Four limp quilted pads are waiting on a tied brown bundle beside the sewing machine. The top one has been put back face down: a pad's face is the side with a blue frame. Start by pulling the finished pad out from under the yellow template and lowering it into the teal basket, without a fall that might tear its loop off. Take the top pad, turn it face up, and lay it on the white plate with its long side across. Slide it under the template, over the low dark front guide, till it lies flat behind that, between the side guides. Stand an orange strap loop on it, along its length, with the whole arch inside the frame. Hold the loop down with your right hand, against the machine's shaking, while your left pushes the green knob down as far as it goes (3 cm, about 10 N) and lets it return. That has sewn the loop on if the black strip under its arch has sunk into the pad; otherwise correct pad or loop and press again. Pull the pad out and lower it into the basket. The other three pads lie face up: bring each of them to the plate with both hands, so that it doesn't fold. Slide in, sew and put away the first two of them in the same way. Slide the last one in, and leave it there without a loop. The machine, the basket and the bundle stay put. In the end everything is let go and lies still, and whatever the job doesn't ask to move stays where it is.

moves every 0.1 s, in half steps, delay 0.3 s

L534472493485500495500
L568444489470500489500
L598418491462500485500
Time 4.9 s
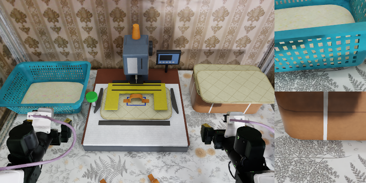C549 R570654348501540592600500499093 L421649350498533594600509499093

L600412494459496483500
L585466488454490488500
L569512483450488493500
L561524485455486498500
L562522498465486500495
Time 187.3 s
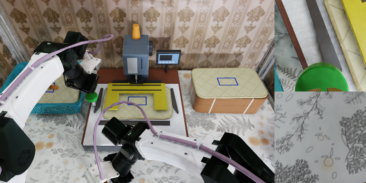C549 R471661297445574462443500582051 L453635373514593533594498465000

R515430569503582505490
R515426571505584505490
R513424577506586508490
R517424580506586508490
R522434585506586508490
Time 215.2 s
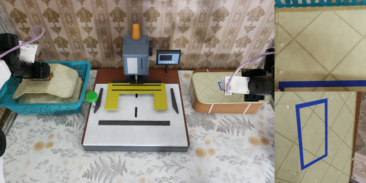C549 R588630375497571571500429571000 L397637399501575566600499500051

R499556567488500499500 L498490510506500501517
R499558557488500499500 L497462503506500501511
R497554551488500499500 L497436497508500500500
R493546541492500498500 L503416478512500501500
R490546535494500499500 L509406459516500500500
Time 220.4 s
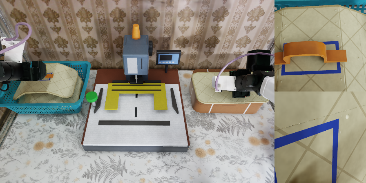C549 R589647390498575566500434575000 L402619382502565576600498499077

R510378455527500500500
R510384484529500500500
R513392507529500500500
R515404507527500500500
R515404507527500500500
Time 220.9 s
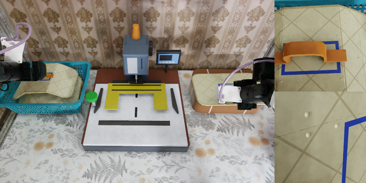C549 R587644374498579562500438579000 L402619382502565576600498499077

R515404507527500500500
R512408509525500499500
R508422508523498499500
R502442511516498500500
R499464512511498498500
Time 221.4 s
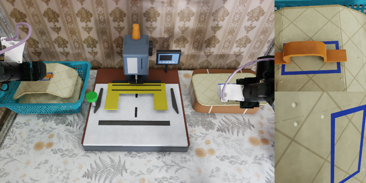C549 R588640374498577564501436577000 L402619382502565576600498499077

R501478513509500498500
R502484511507500497500
R502488509
R501492506
R501494504
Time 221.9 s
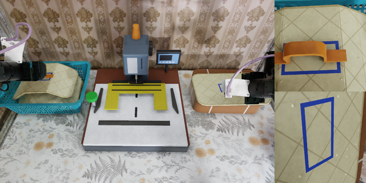C549 R589632374497572569501431572000 L402619382502565576600498499077

R502496502
hold
hold
hold
hold
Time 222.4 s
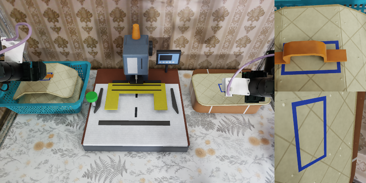C549 R589631375497571571500429571000 L402619382502565576600498499077

hold
R522506482516500500514
R544512467534500502514
R562520450549500503524
R568518454559498503515
R558508468566494500522
R549500474570490499514
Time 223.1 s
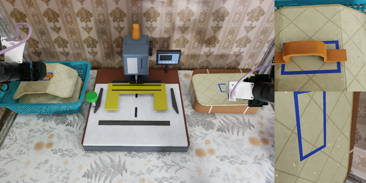C549 R593632371499565576501424565016 L402619382502565576600498499077

R540498478568490497519
R533500481566490496513
R521522488558490499516
R512548490549490503510
R504560491542492503514
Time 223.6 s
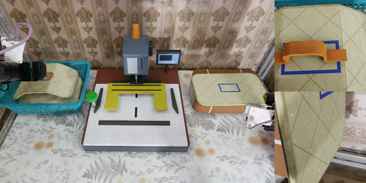C549 R608638361501535594502406535049 L402619382502565576600498499077

R501558488540492503510
R496532501530494503505
R493508513521496505500
R490488524514496503500
R492494535507498506500
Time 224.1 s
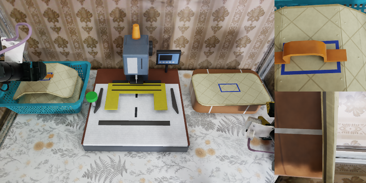C549 R612649361498511599501401511071 L402619382502565576600498499077

R487518538498498508500
R483536539493498511500
R489548539489500514500
R495552540486502515500
R498556526484504515500
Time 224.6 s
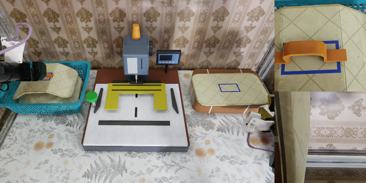C549 R612642367496498600496400498071 L402619382502565576600498499077

R499564512482506516500
R500570502480506516500
R498568500480506516500
R498568500480504516493
R498566500480504516493
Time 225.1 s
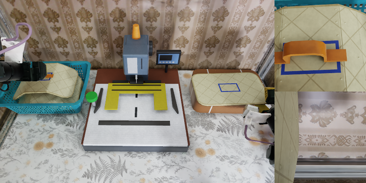C549 R612640372494495600495400495071 L402619382502565576600498499077

R498560500482504514486
R498540498488502510486
R498520498495502505486
R499508496498500502486
R497504495500500500486
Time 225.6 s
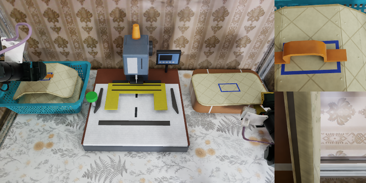C549 R612647373496502600501400502057 L402619382502565576600498499077

R497502497500500500486
R497502497500500500486
R498500498500500498486
R498500498500500498486
R498498500500500498487
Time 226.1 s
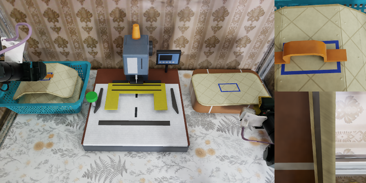C549 R612649373497504600503400504030 L402619382502565576600498499077

R500496500502500498489
R500498500500500498492
R500504500498500500494
R500506500498500502495
R500506500498500502495
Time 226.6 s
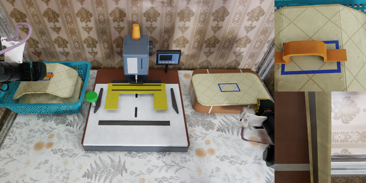C549 R611648372497502600502400502008 L402619382502565576600498499077

R500506500
R500506500
R500506500
R500506500
R500506500
R500506500
R500506500
R500506500
R500506500
R500506500
R500506500
R500506500
R500506500
R500506500
R500506500
R500492502488500499493 L545502473505496489500
R500478502478500499493 L592504445508490475500
R499466504469500499493 L633500421510486463500
R501460506464498498493 L651466419522484458500
R500460508464498498493 L643440430530480456500
R500460508462498496493 L630446433531474454500
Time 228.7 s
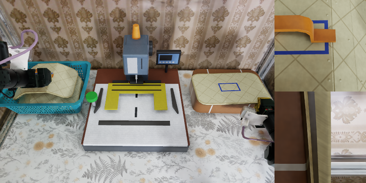C549 R611646373497506600503400507007 L409626376505569572600492501077

R497474503472498496493 L627460436525472450500
R498486498480500496493 L629470439522472448500
R497494495491500496493 L631474447519472443500
R497494495493500496493 L630472458517472440500
R499496496495500497493 L636472471515472434500
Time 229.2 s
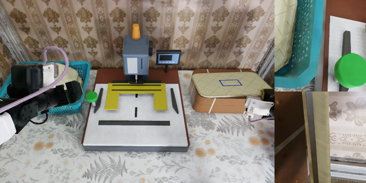C549 R612639375496525597503403525007 L441624359517561577594467505077

R499496494 L637474482512470429500
R499498494 L640478490509472424494
R499498496 L642492499505472423494
L643500501501474422493
L647492502503474421500
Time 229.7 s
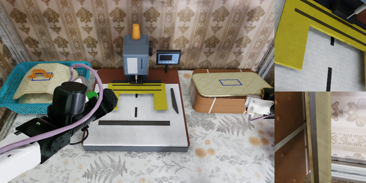C549 R612638375497527596501404527007 L472623350529551581578438511076

L648476507505476421495
L646458514509476422500
L640450523510478428500
L632456525509480434500
L621468527506482446500
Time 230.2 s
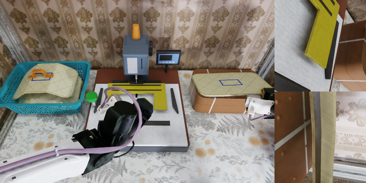C549 R611638374497528596501404528007 L503632346539544581548415522067

L613478527506484456500
L608486528504488464500
L606492528503488468500
L607496526502490472500
L605502524499492475500
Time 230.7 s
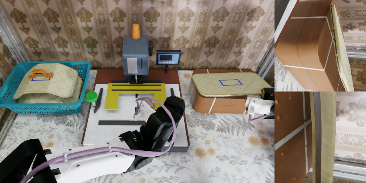C549 R611638374497528596501404528007 L530632350544531584521405525066

L598508522499492479500
L587516524497492485500
L570524528496494489500
L557528531495494495500
L539528535494496499500
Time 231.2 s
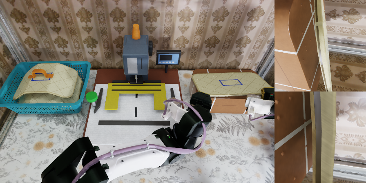C549 R611638374497528596501404528007 L553632356546523586504403524066

L528526539496496501500
L517526543495496503500
L517528543
L511532550495498505500
L509536553495498505500
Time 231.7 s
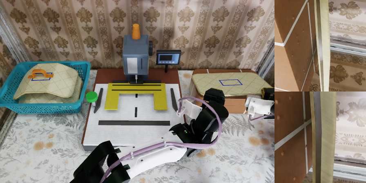C549 R611638374497528596501404528007 L565635362546521586498403524066

L502536537494500507500
L498536518494502509500
L498534502492504510500
L500522498494504507500
L502516498497504505493
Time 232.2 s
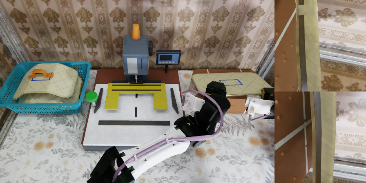C549 R611638374497528596501404528007 L568636371544519588496403523066

L502512500497502503493
L502510500498502502486
L500508502500502502486
L500508502500500500486
L498506502500500500486
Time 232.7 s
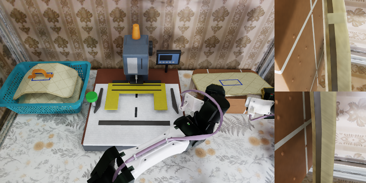C549 R611638374497528596501404528007 L568639370544523587499403526057

L497506503500500500486
L497506503500500500486
L497496503500498498486
L498500502500498500486
L498506500499500504487
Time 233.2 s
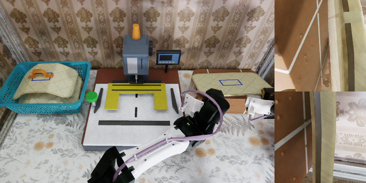C549 R611638374497528596501404528007 L568640370545523586500403526030

L496510499497500505490
L497516497496500507493
L497518495494500507494
L497518495494500507495
L497518495494500507495
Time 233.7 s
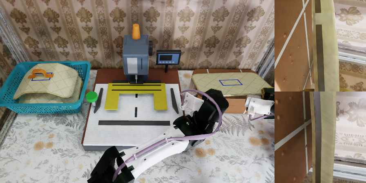C549 R611638374497528596501404528007 L568637371546519587496403524008

L497516497496500507493
L498514498496500507493
L498514498496500507493
L498512498497500505493
L498512498497500505493
L498512498
L498512498
L498512498
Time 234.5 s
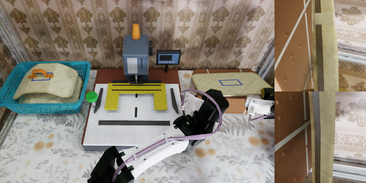C549 R611638374497528596501404528007 L568637371546520587497403524008

L498512498
L498512498
L498512498
L498512498
L498512498
L498512498
L498512498
R504486499508500500493 L496498499507500504493
R508472500518500500493 L494484499516500504493
R508458500526500502493 L494468499524500503493
R507442504533500501493 L498452502533498501493
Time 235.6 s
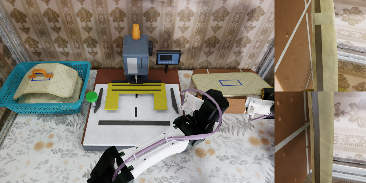C549 R611638374496528596501404529007 L568638371545521587497403525008

R509428506539500501493 L501436506539498499493
R510418508543500499493 L500420508542496495493
R510426508539500499493 L498416510537496490493
R510432508533500497493 L497412512535494483493
R512436509530500494493 L497410514531494480493
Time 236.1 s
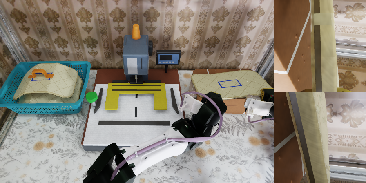C549 R610637373496522597503403523008 L568640369546520586506402519008

R512438509528500494493 L497408514530494478493
R512440509528500494493 L497408514528494478493
R512440509528500494493 L497408514528494476493
R512444509526500494493 L497410512526494475493
R513448507522500493493 L497414512524494475493
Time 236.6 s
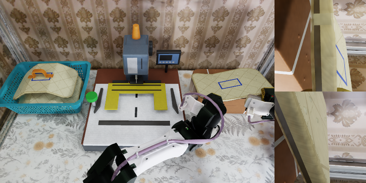C549 R610635373496518598505402519008 L568641369546519587511402515008

R513454505520500492493 L498422510520496474493
R513460505516502493493 L498428508516496475493
R511468505512502492493 L498438508514498476493
R509474504510502494493 L499450506511498480493
R507478504507500495493 L497460505508498483493
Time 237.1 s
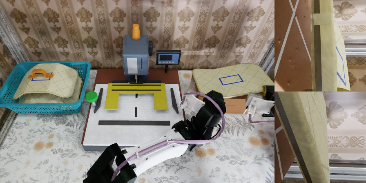C549 R610632374495512599505401512008 L568637370545512588510401509008

R505486503 L497470503505498489493
R503494503 L497482503502500492493
R504500501 L500488502
R504502501 L500494502
R506504499 L500494502
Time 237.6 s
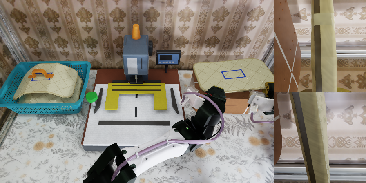C549 R611628374494507600502400507008 L568631370545504589502400504008

R504504501 L500496502
R504504501 L500496502
R504504501
R504504499
R504504499
R504504499
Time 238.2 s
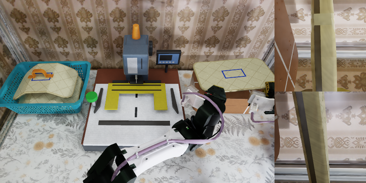C549 R611628374494506600502400506007 L568630370545503589501400503008

R504504499
R496494489 L492490490
R488486479 L486480480
R470484460498504500493 L466480462
R456480439498506500493 L453470446500500500493
R440480421496508499493 L434468430500500498493
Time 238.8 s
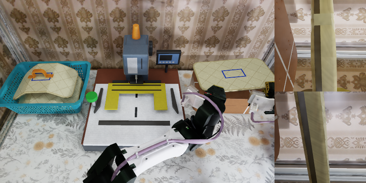C549 R610628374493506600502400507007 L567631370545504589500400504008

R431484413496510499493 L423472423501500496493
R422492409496510499493 L416484418499500496493
R423502407494512501493 L414492417
R423506407492512500493 L414498417499498496493
R423508407492510500493 L412500417497498497493
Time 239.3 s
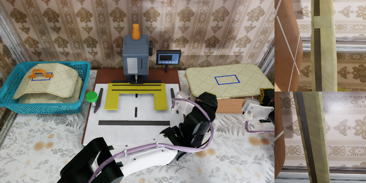C549 R599625363493508599502400508007 L556628359547507588502400507008

R420512408492510500493 L410500418
R420518410489510502493 L407502420495496497493
R414524419489510504493 L402510427494496499493
R414530425487510503493 L398518434492496500493
R410536437485510505493 L393524445490494500493
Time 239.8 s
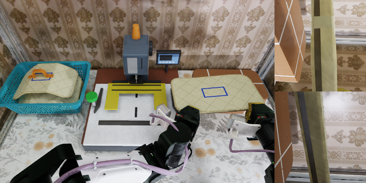C549 R583623346496509599500400509007 L540625343550508586501400509008

R408540444483510504493 L392526453488496499493
R406542452481510504493 L388526462488496499493
R405544458481510504493 L386526468488496499493
R404538462483510504493 L385526472487496501493
R399534467481510502493 L383532474487496505493
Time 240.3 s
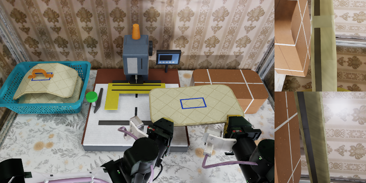C549 R562623336496514599500401514007 L520625333550512586500401513008

R399534465481508502493 L383536472486498507493
R402534464481508502493 L384542470485500511493
R410538463484508500493 L392550470487500511493
R414544462484508498493 L398554469487500513493
R431554462484508496493 L412564470487502513493
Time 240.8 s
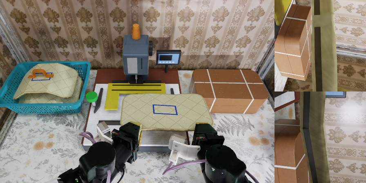C549 R539626331497521598501402521007 L496625329549515586495402520008

R441558462486508497493 L425570471489502512493
R461566465490506498493 L445580471492502510493
R473572467493506496493 L457584474495502511493
R486568470497506497493 L468578478498502510493
R491562475500506500493 L475570484503500507493
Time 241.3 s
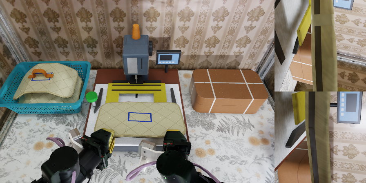C549 R521632328497528596502404528007 L478630325549521585496404526008

R499552479503506503493 L484560488505500505493
R504550480503506503493 L490554490507500506493
R511534480503506503493 L494532490507500504493
R511524478 L494524488505500505493
R510520476 L493522484503500507493
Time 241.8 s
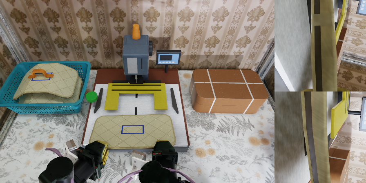C549 R516644326499532595500405532007 L472644323549526583498405531008

R510520476 L493522484500500508493
R510520476 L493522484500500508493
R510522476 L493522484500500508493
R509520479 L492522488500500508493
R507516487 L492518492499498506493
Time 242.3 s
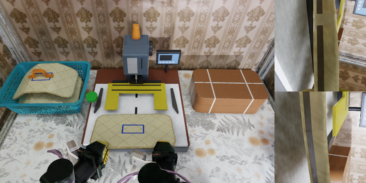C549 R516645326500530595503405530007 L473645324549523584497404528008

R504512493 L491516496499496506493
R503512495497498495493 L490516498497496505493
R503510497497498495493 L490514500497496505493
R503510497497498495493 L490514500497496505493
R503508497497498495493 L489514502497496505493
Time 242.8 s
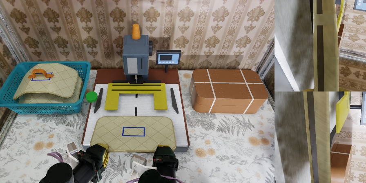C549 R516646324500529596504404529007 L473645322551522583498404526008

R503508497497498495493 L489514502497496505493
R502508498497498495493 L489514502497496505493
R502508498497498495493 L491514502497496505493
R502508498497498495493 L491512502495496505493
R502508498497498495493 L489512502495496505493
R502508498497498495493 L489512502495496505493
R502508498497498495493 L491512502495496505493
R502508498497498495493 L491512502495496503493
R506506512497498495493 L493510513495496503493
R507504522497498495493 L496508526495496503493
R509502535497498495493 L498506536495496503493
R511500543495496495493 L500502547495496503493
R508500547495496493493 L497502549495494503493
R506498548497496493493 L497502551495494503493
